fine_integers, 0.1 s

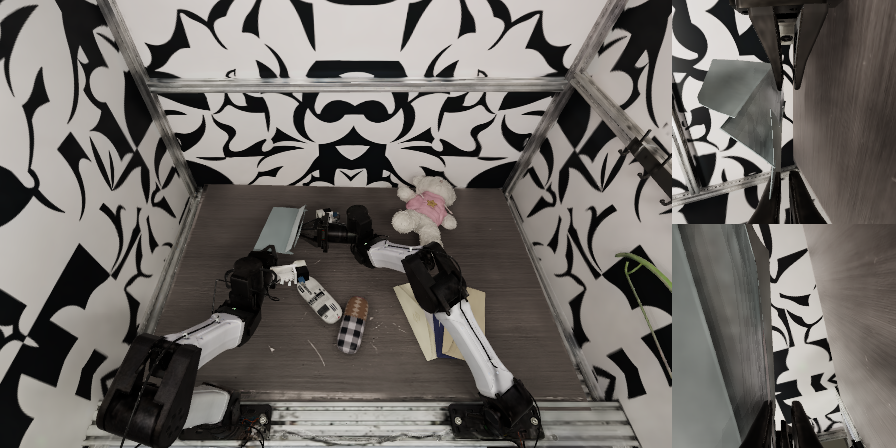R 471 166 119, 9 100 -3, -30 0 -95, 11. L 379 230 154, 95 -11 -29, -29 5 -96, 5. Camera -123 66 904, 62 -1 -78, 0 -100 1
47104,16604,11872,-15724,3146,1665,1112,37896,23008,15437,-13410,15280,-11227,454

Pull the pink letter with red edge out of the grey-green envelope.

47091,15993,12626,-15579,2915,1487,1014,38097,23590,15836,-13503,14909,-11207,0
